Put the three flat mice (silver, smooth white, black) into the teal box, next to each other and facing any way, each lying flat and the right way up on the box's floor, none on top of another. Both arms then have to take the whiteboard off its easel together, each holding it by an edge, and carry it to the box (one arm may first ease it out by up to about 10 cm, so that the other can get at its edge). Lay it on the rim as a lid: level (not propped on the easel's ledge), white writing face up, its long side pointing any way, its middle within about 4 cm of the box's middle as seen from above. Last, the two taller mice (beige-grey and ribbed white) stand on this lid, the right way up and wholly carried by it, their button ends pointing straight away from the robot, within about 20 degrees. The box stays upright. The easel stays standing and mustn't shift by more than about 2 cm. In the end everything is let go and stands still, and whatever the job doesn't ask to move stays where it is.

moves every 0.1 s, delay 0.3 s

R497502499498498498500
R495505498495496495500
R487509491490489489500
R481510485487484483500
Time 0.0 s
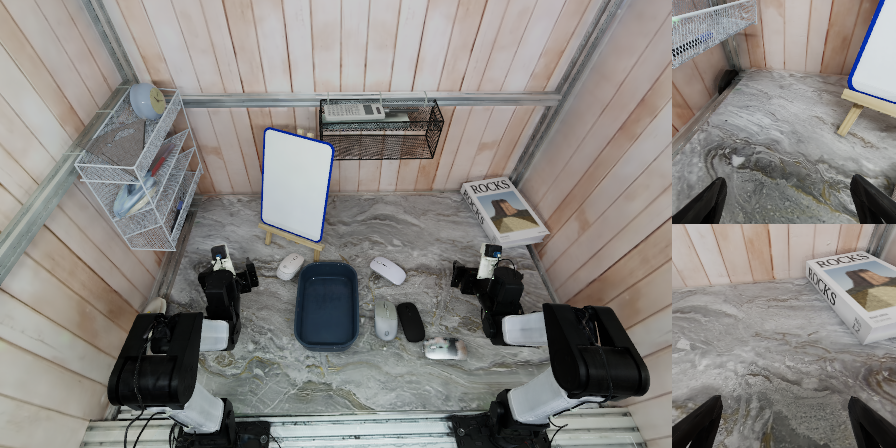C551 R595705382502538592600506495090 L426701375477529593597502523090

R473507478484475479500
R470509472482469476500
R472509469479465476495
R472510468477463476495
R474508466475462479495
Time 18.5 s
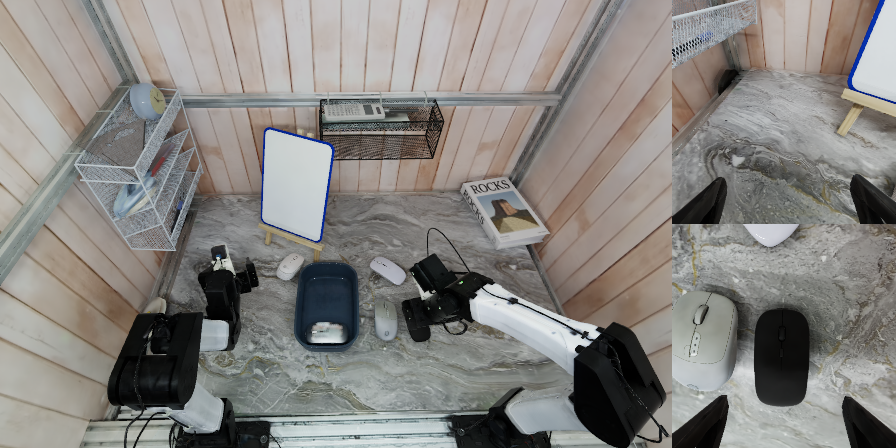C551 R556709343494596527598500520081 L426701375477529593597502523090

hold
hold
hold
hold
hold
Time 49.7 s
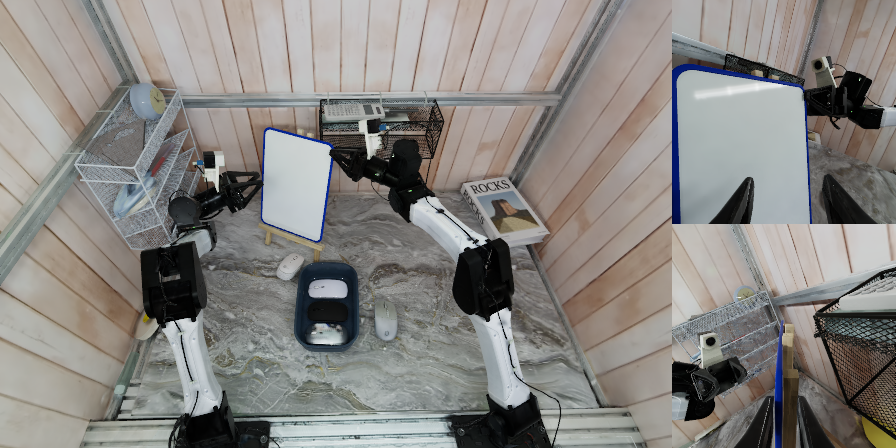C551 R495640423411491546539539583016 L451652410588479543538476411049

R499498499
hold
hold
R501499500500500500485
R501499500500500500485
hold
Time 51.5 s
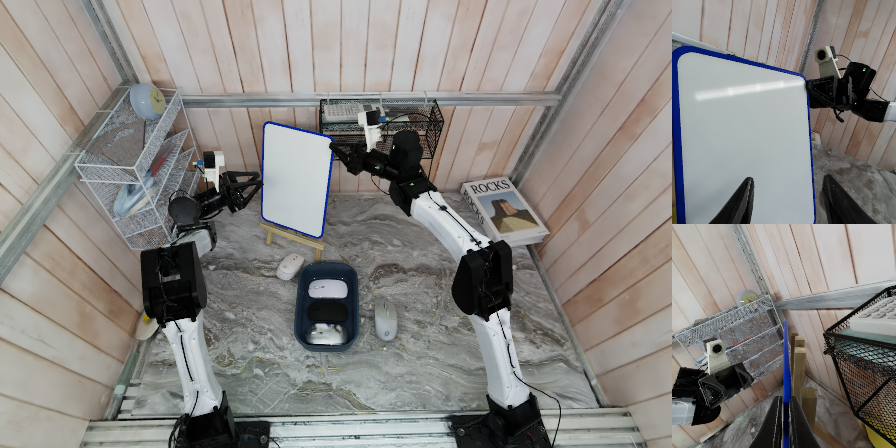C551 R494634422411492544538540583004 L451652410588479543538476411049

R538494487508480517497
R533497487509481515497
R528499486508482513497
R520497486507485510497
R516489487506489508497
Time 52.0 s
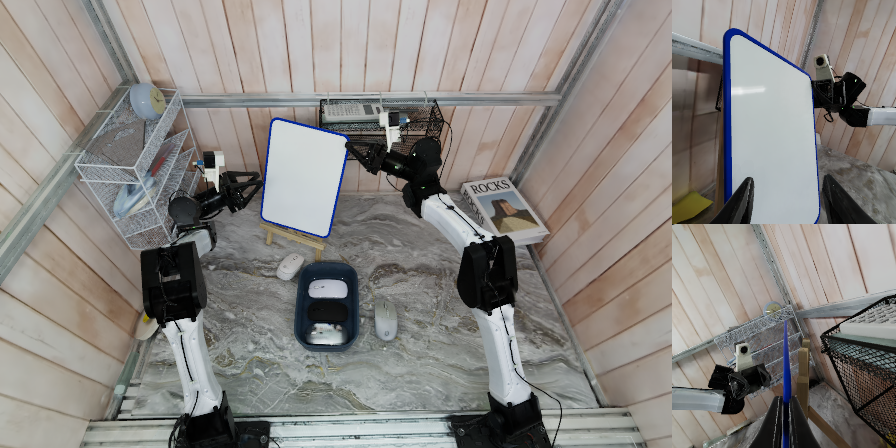C551 R505633422407477529517542589004 L451652410588479543538476411049

R511483486506493506497
R508481488505496505497
R506485492503498504497
R506490497502499503497
R505492499
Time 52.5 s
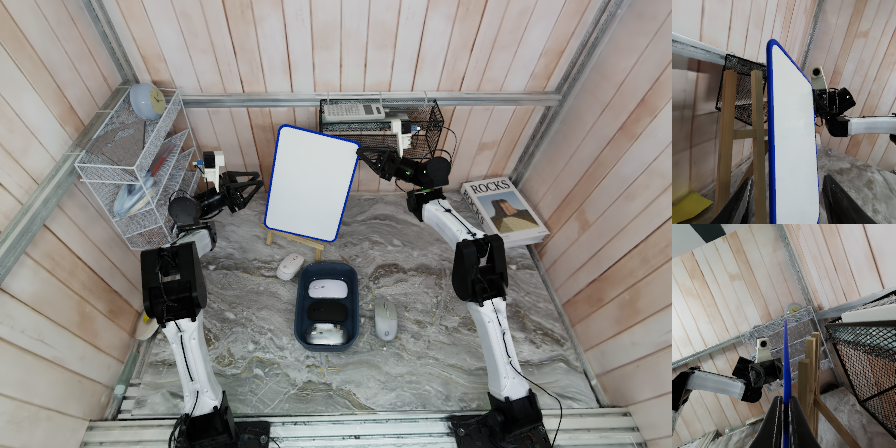C551 R511636420407467514500539592004 L451652410588479543538476411049

R505494500
R505497502
R504499503
R503499503
R501500502
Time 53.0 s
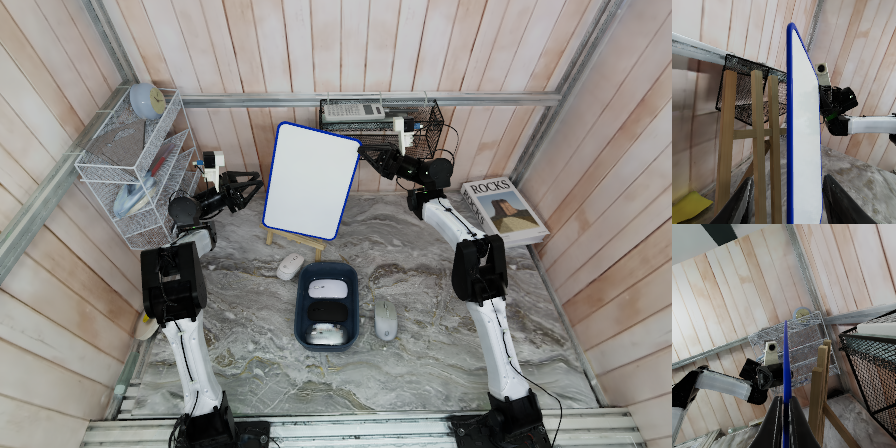C551 R512633418407465511497537593004 L451652410588479543538476411049

hold
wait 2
L506501500
L512501500
L519500503501500499500
L525500506
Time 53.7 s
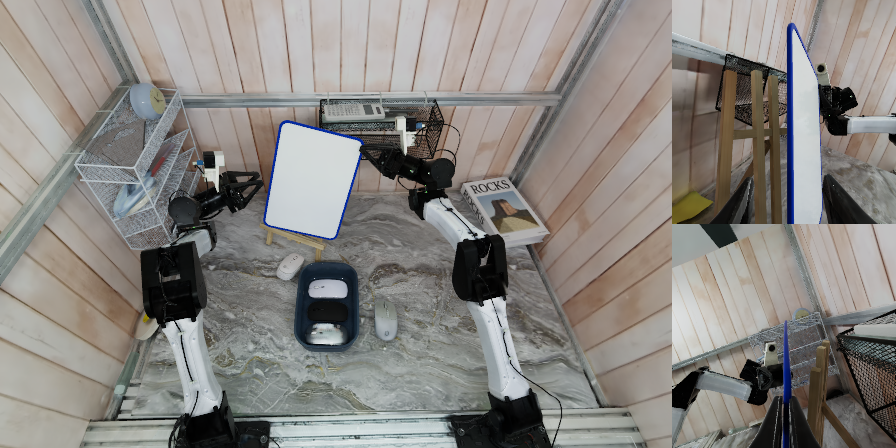C551 R513633418407465511497537593004 L451652410588479543538476411049

L524500508
L521500509498499499500
L515499509
L512497508
L507497506
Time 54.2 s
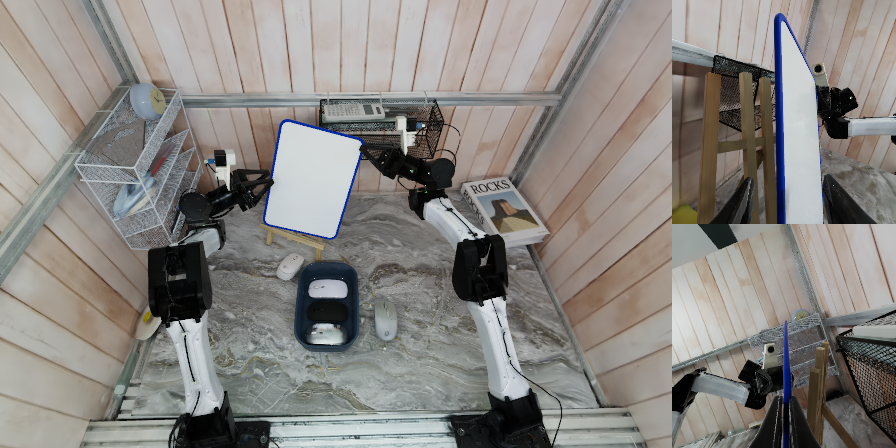C551 R513633419407464512498537593004 L459652411588478542537478410049

L504497504
L502496502
L502496501
L503496500
L503496500
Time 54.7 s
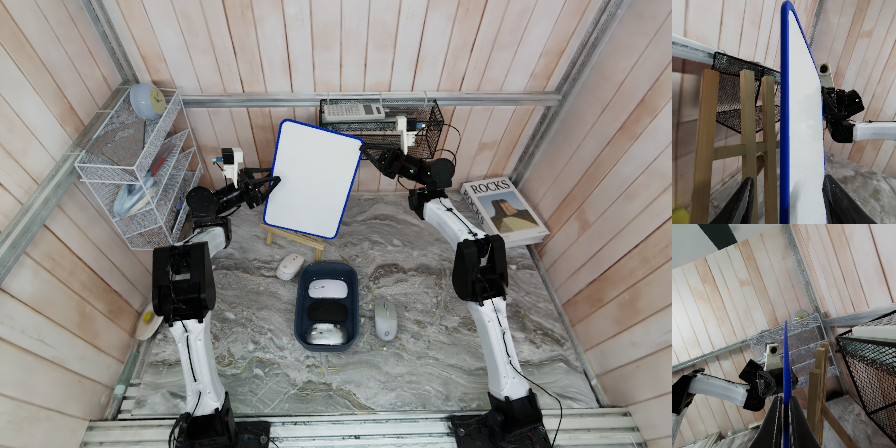C551 R513633419408464512498537593004 L462652413587478544539476411049

L503497499
L502498499
hold
hold
hold
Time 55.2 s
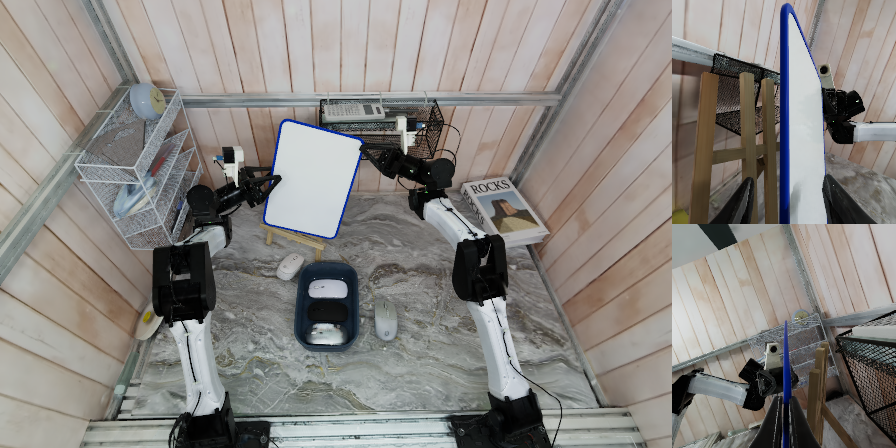C551 R513633419408464512498537593004 L462651414587478543538477411049

hold
R500501500499500500506 L500500500500500500495
L500500500500500500495
L500501500500500500492
R500498500 L500500500500500500492
R501497499 L500501500500500500492
R501497499 L500501500500500500492
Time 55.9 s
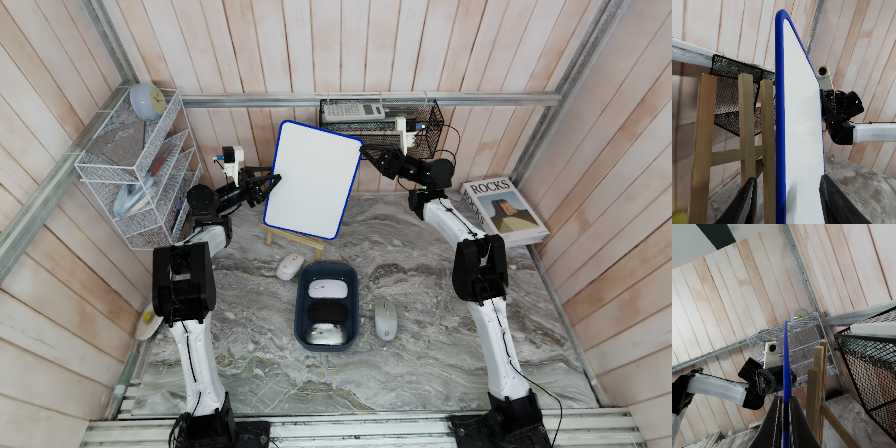C551 R513634419407464513498538592004 L462651414587478543538477411042

R500497499 L500500500500500500492
R500497499 L500501500500500500492
R500497499 L500501500500500500492
R501497499 L500501500500500500492
R500497499 L500500500500500500492
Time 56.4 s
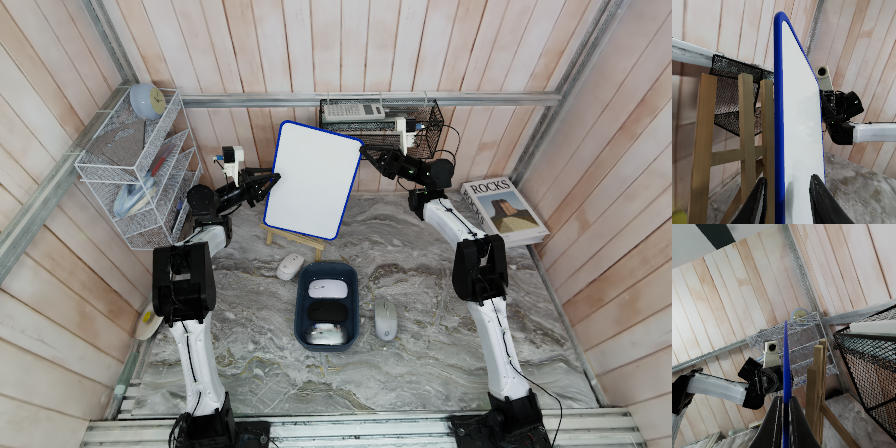C551 R513634419407464513498538592004 L462651414587478543538477411027

R500497499 L500501500500500500492
R500497499 L500500500500500500492
R501498499 L500500499501500500494
R501498499
R500498499
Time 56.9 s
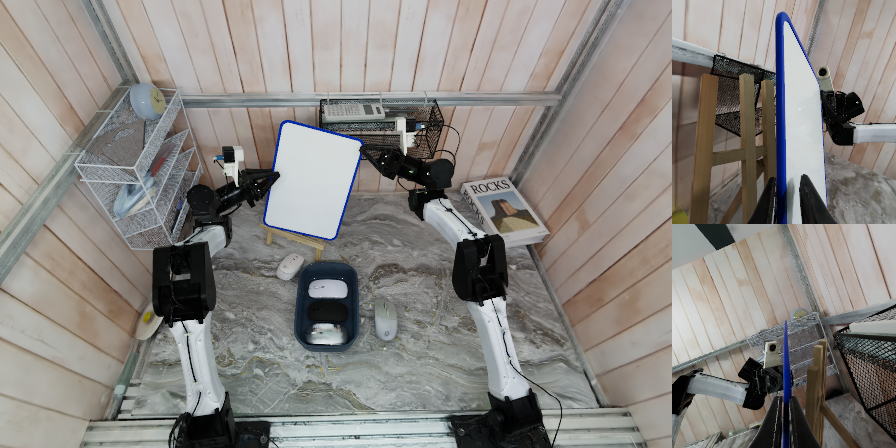C551 R513634419407464513498539592004 L462651414587478544539476411014

R500498499
R500500498499500499500 L501502495499500500495
R501501496498499499500 L501504492497500500506
R501507492493498497500 L503509483492500499500
R502509487489497496500 L504511476489499498500
R503516479483496495500 L506516465483499497500
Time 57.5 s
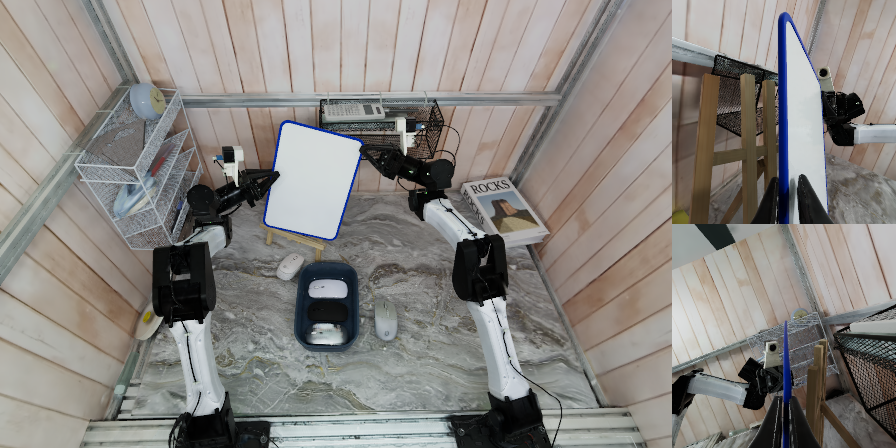C551 R513634419407464513498539592004 L462651414587478544539475411012

R505521475479495494500 L508519458479499496500
R506531471475495494500 L510525453475500496500
R506539470473495494500 L509529453473500496500
R506548469471495494500 L509534454471501496500
R506553468470494494500 L508537455470501496500
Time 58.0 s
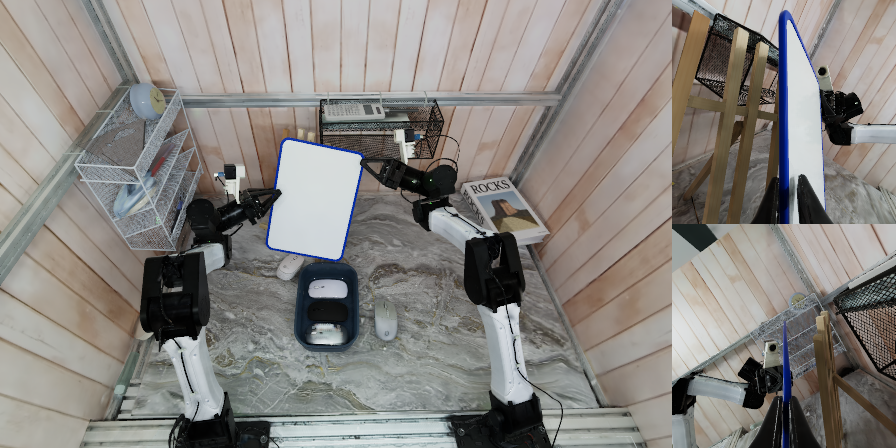C551 R514641412405472516497557582004 L464659401585484550539455419012

R506557467470494494500 L507539457471502496500
R506559466470494495500 L506539458471502496500
R505560464471494495500 L505538460473503497500
R505560463473494496500 L504538461474503497500
R504559461474494497500 L504537463475503497500
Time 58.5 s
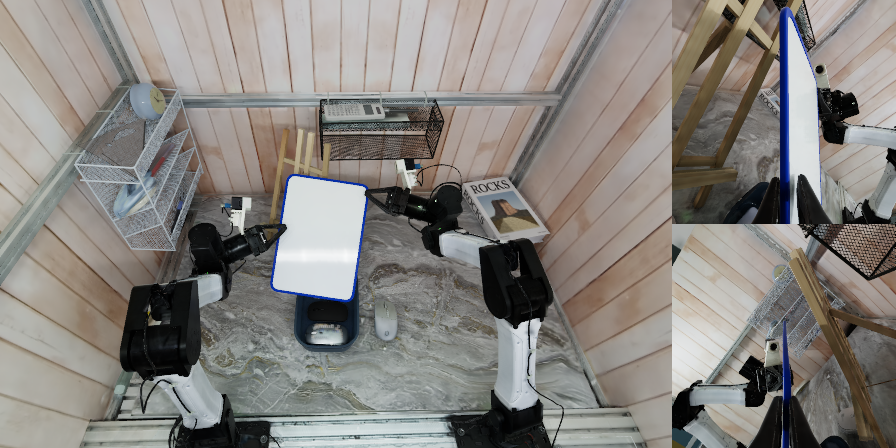C551 R517659399404486522500584554004 L469674380585499552534424444011

R504558460476493498500 L504538464476503496500
R504557460478493498500 L504539466478504496506
R503556459480493499500 L503539467479504496500
R502553462482492499500 L503538470482504496500
R501552464484492499500 L502539473484503496500
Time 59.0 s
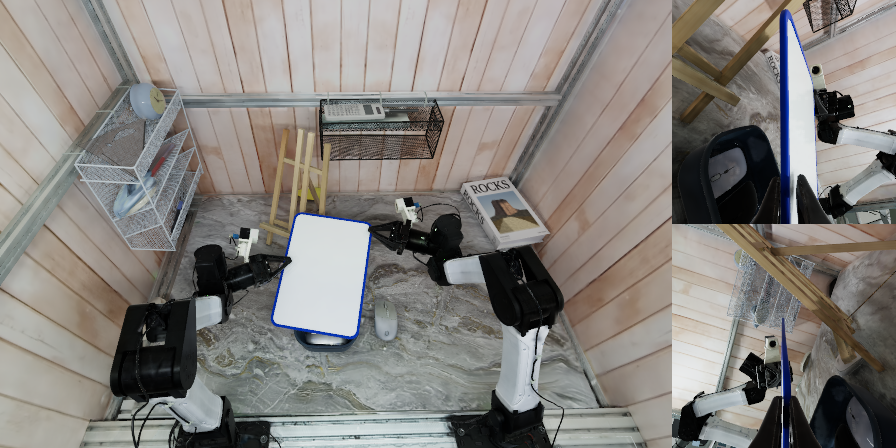C551 R520681386403498525503597522004 L472689365587512548529409472010

R500550470486491500500 L501537479486503496500
R500547472488491500500 L501536483488503496500
R499539477491491500500 L500529488492502496500
R499532478494490500500 L499524490495502496500
R498525481496490500500 L499518492497502496500
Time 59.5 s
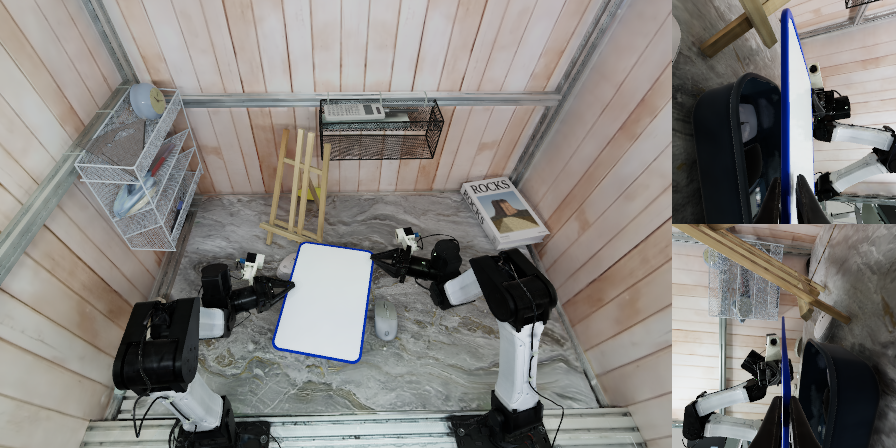C551 R522698377403504525505600503004 L473702356589518543525404490010

R498521482497490501500 L499514493498502497500
R498516482498490501500 L499509494499502497500
R498512483498490501500 L499506494499502497500
R498511483498490501500 L499505494499502497500
R498511483497490500500 L499505494498501497500
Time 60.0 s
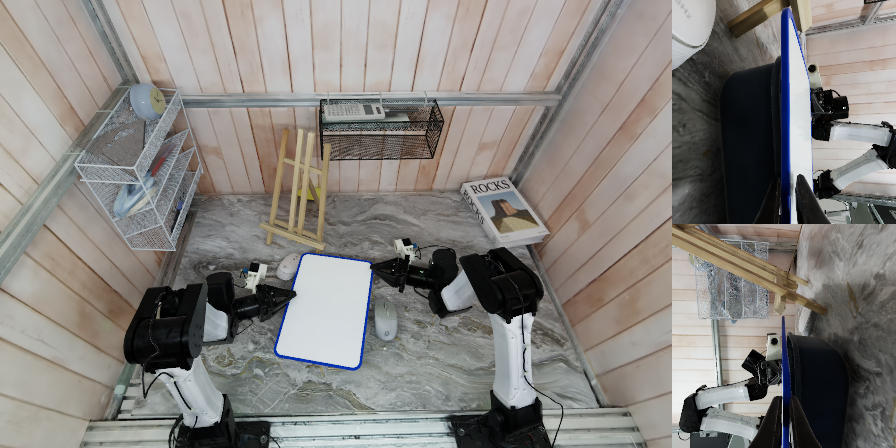C551 R522704376403505525505600500004 L474708354589519542523403493010

R498512482497489500500 L499505493497501498500
R498512483496489500500 L499506493497501498500
R498511483497490500500 L499504494498501498500
R498508485498491500500 L499503497
R498504488499493500500 L499502498499501499506
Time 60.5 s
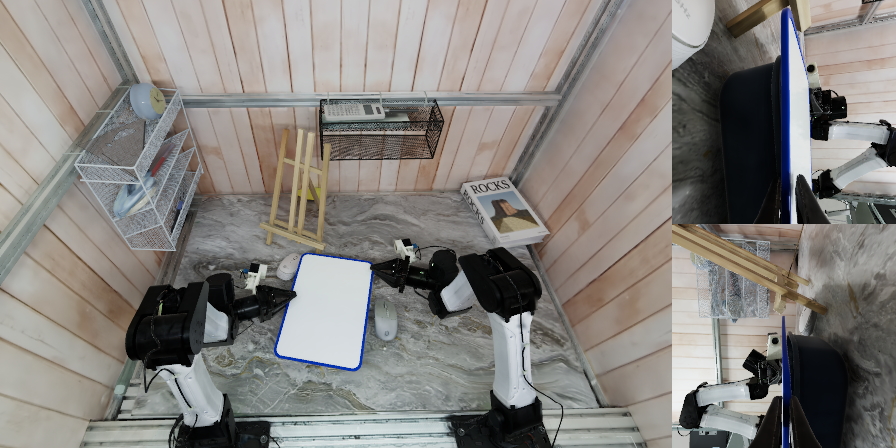C551 R522705375403504523505600500004 L474709354589518541522403493009

R498503490499494500500
R498502492499495500500
R498502494499497500500
R499501497 L499502501
R499501499 L499502502
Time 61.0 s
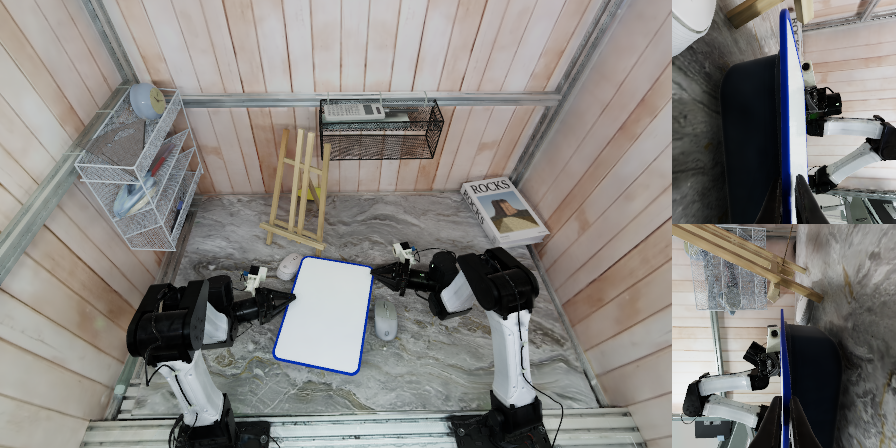C551 R523707373402504518504600499004 L473709353590516540520402493009

L499502502
L499501502
L499501502
L500501502
L500501502
L500501502
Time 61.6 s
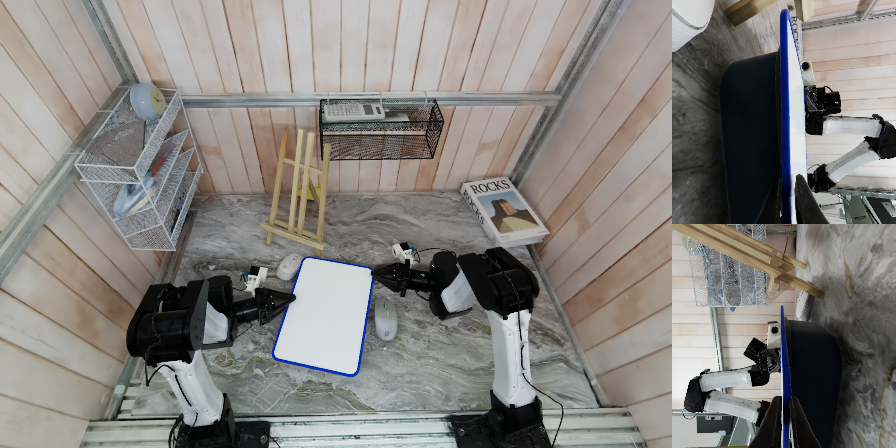C551 R523707372401504517504600499004 L474709352591516539520402494008

hold
hold
R500501500500500500540 L500501501500499501540
R499501500500500500540 L500501501500499501540
R500500502501501500534 L501499500500500500529
R502495506503503500512 L501497499500501499507
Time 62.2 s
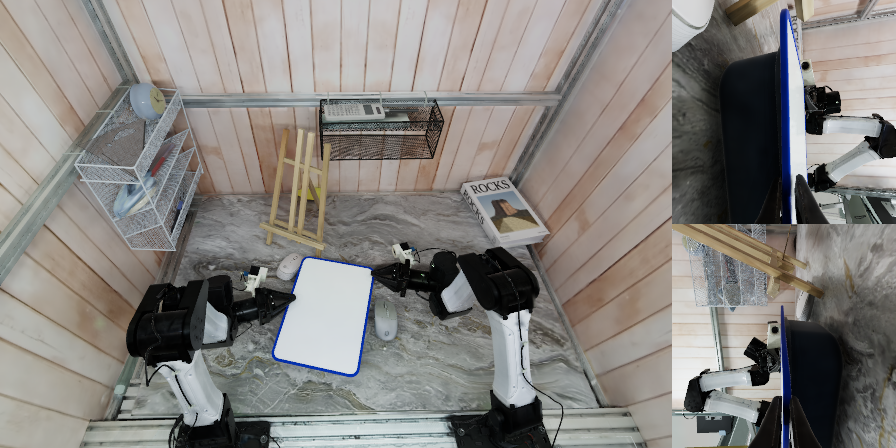C551 R523707372401505515504600498020 L473710353590517540521402494025

R502494507503504500506 L502497499
R502494506503504500500 L502497498
R502494506503503501500 L502497499
R502494505503502501500 L501497499
R509491503503502501500 L497496500
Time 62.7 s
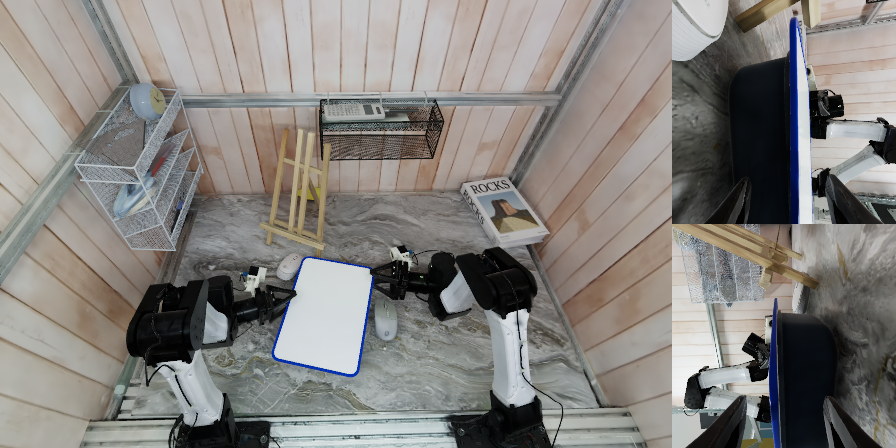C551 R522709370401506514505600496054 L473711353589518541522403494054

R516489501 L494494500
R529485497 L487492502
R540479497 L479490504
R537484492504498499500 L475489504
R528492487504497498500 L475491501
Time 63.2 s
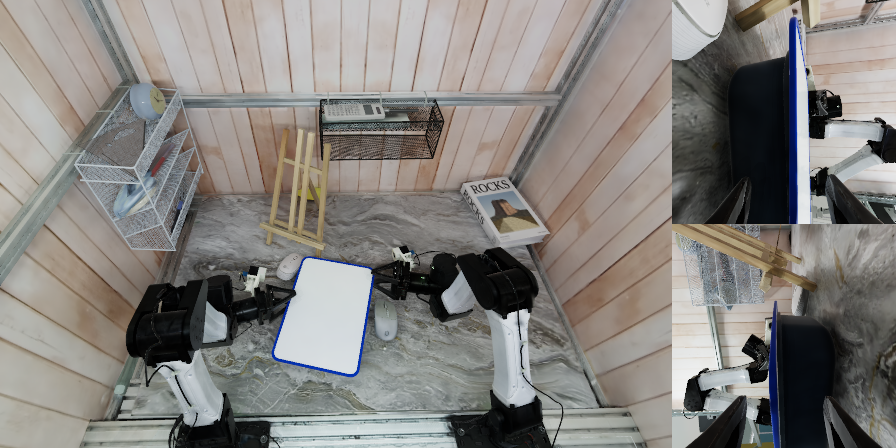C551 R525708371402506517505600496054 L472710354590517541521402495054

R512500484503498493507 L480494496498503499500
R502503484503502489507 L483496493497503499500
R494495491502507484509 L492500498503504507505
R489490498501513479505 L499503505509505515505
R486488497498517475507 L502504514516503527511
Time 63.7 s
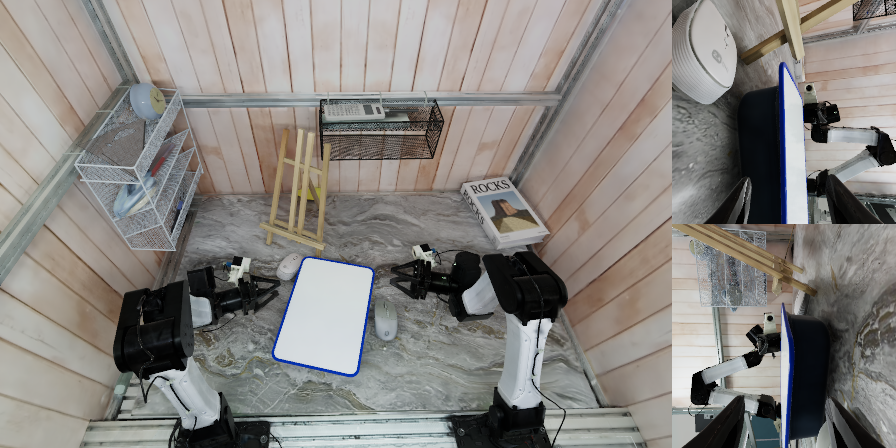C551 R536704368402509520509600500060 L461706358589518543523403492054

R488490494495520472500 L502505521521501535509
R497494487492524469507 L499502525523498542513
R505496481491526466500 L493499530524496545508
R515495474493528465507 L493503533523496546500
R523493471495528464500 L494509535522498546500
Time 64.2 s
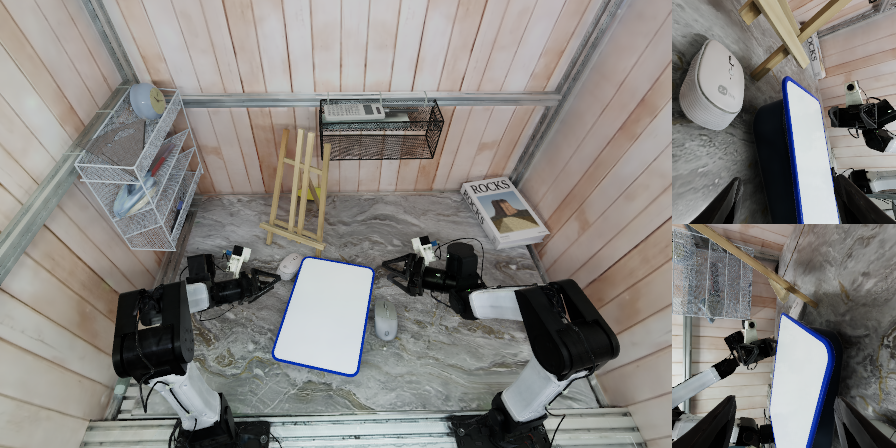C551 R530692366413530538535594505071 L460705364583535544549417473070

R530496469498528465500 L497515531519501542500
R534499469501527465500 L498515529517502538500
R529511473502523466500 L495512523513501530500
R523519479504518468500 L494510519510500523500
R510536484505510468500 L492508513506499516500
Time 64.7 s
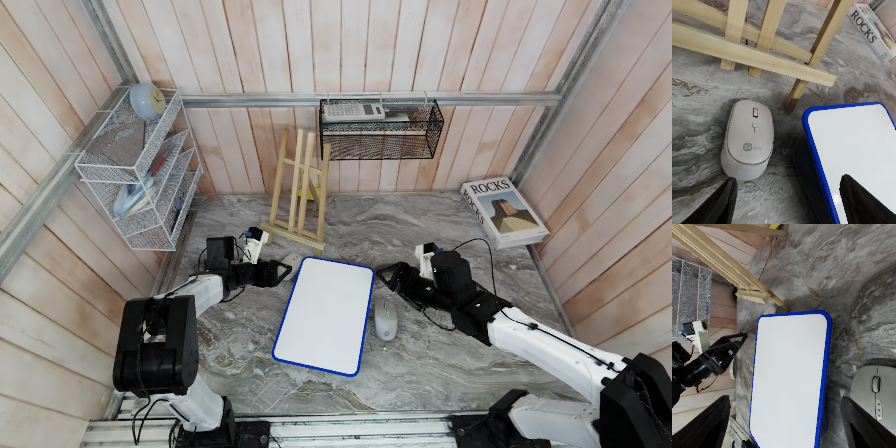C551 R530685354438555556564577495078 L461705375562556555578456456074

R499549487506503467500 L493505509504499510500
R499552486506498468500 L495504507502500506500
R504548486507496469500 L497504505501500504500
R510522492509497478500 L498503505501500504500
R511504497510499484500 L498504504501500503500
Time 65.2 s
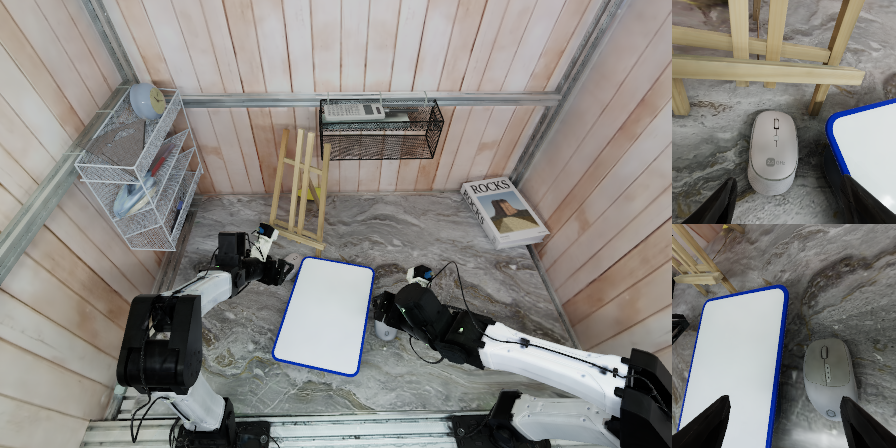C551 R531701342470572563591542495078 L460706379550563560585478452074

R511497502508501491500 L499503503
R509497502505502494500 L500502502
R508499502503502496500 L501500502
R506499501502502497500 L501499501
R505499501501502498500
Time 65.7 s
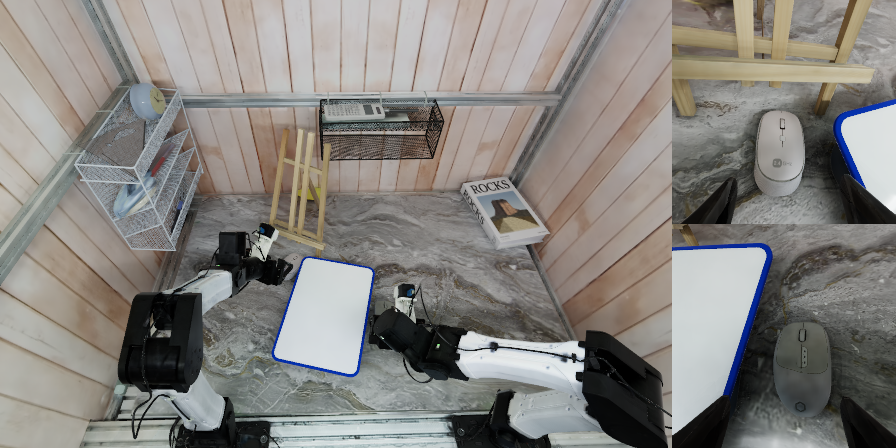C551 R533707339480572567597524503078 L459707380548564560586481452074

R505499500
R504499500
R503499500
hold
hold
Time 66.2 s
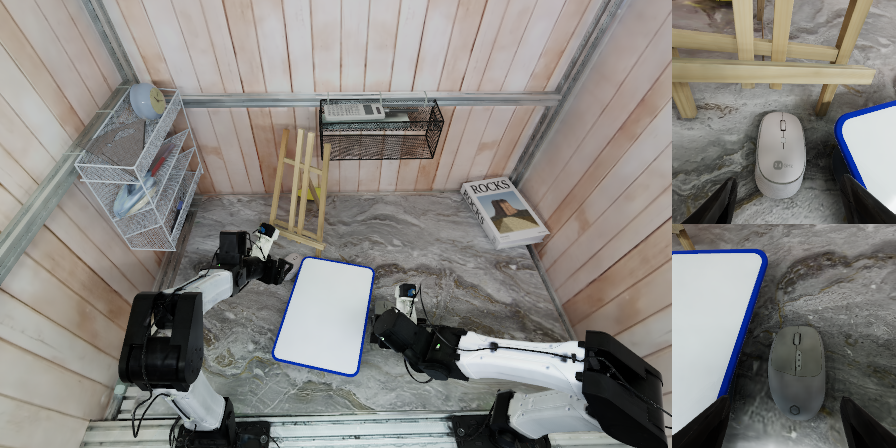C551 R534707339483571569598522502078 L459707381548564560586482452074

hold
hold
hold
hold
hold
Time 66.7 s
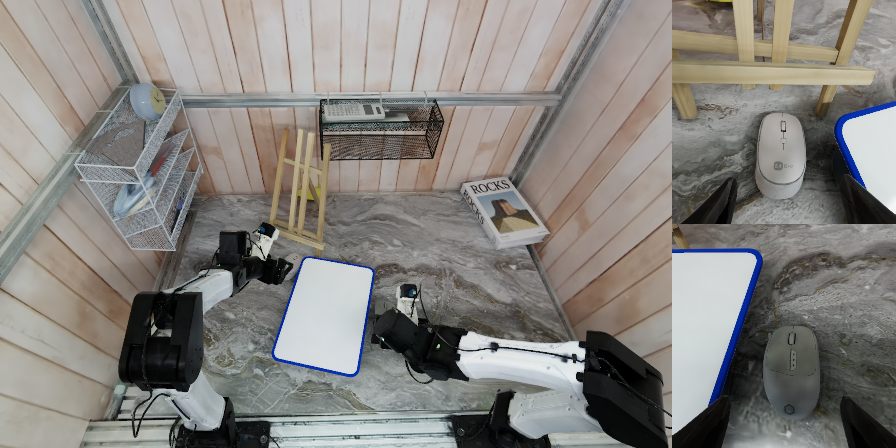C551 R535707339484571569598521501078 L459707381548564561586482452074

R498504502
R497509503
R496522506
R497535509500501500500
R498541509
R498537510
R496524511
R495517510501500503500
R496511506
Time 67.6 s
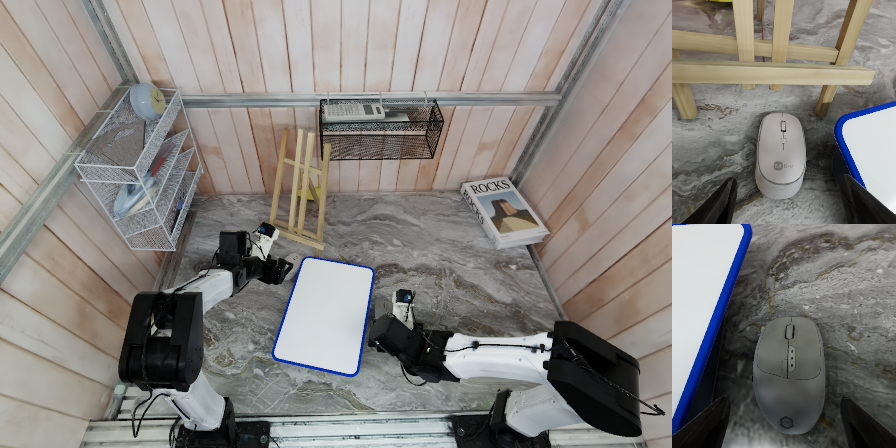C551 R534717341486572568598519500078 L459707381548564561586482452074

R498509503
R500507501
R502508500
R503509500
R503509500
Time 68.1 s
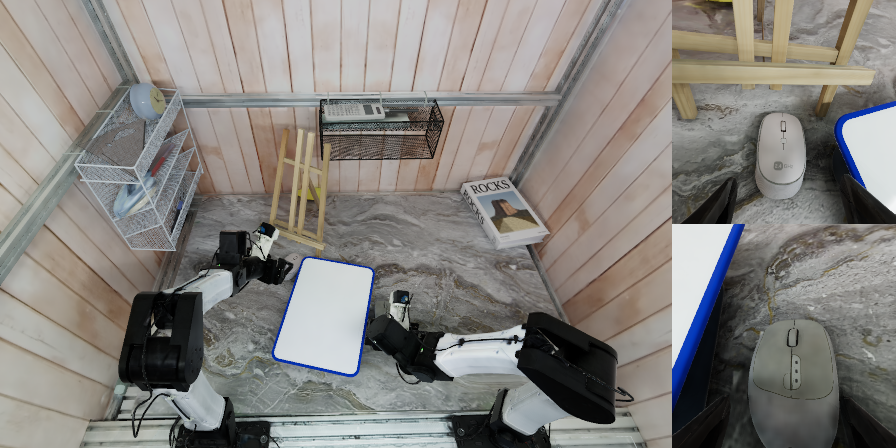C551 R532719343484570570597523500078 L459707381548564561586482452074

R503509499
R501506499
R500503499
hold
hold
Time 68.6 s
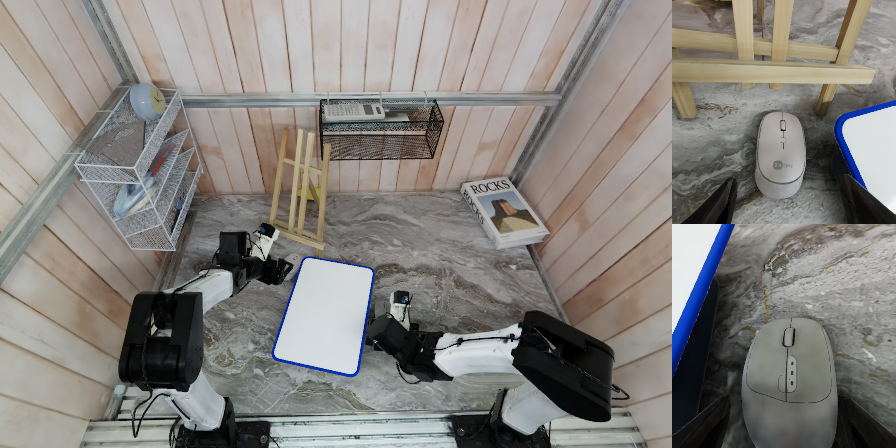C551 R533722343485571569598521500078 L459707381548564560586482452074

hold
hold
R501500500500500500469
R501500500500500500469
R500500500500500500483
